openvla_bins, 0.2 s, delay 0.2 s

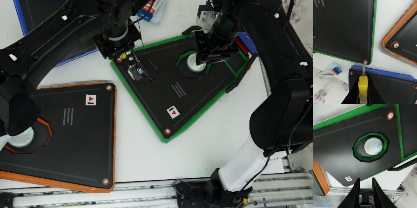R 128 -117 713, -18 37 91, 97 -9 23, 27. L -97 -141 701, -5 20 98, -84 52 -15, 12. Camera 735, 19 -36 -92

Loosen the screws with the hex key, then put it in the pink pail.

128 128 128 128 128 128 74 125 126 129 129 128 125 0
